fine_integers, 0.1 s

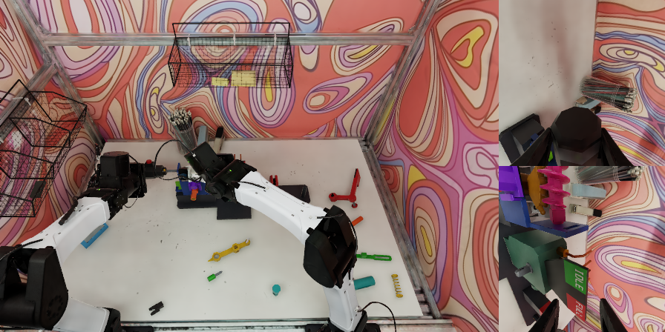R 413 16 231, 80 1 -60, 60 2 80, 39. L 437 287 171, 80 3 -59, 59 1 81, 45. Camera -129 -56 880, 64 0 -77, -1 -100 0
41290,1621,23134,16507,16869,8259,3860,43712,28732,17116,16395,16935,8644,4530

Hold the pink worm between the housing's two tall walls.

41290,1621,23133,16523,16849,8246,3819,43350,27784,16095,17282,17810,7490,3098
